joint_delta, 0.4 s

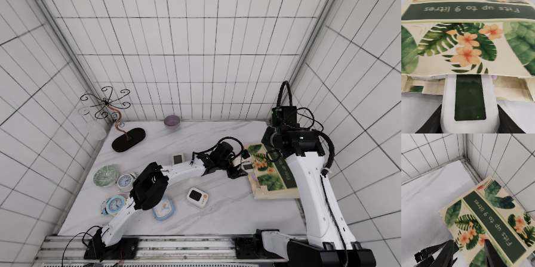R joints 1 76 90 -64 21 23, 329 -363 314, 60 -35 -72, -50 -87 0, 36. L joints -55 142 114 -7 27 11, 314 -275 92, 4 -86 -51, -99 -11 10, 54. Camera -54 -59 800, 65 0 -76, 0 -100 0

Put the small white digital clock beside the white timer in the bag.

R500500500500500500499 L483564624419483494483
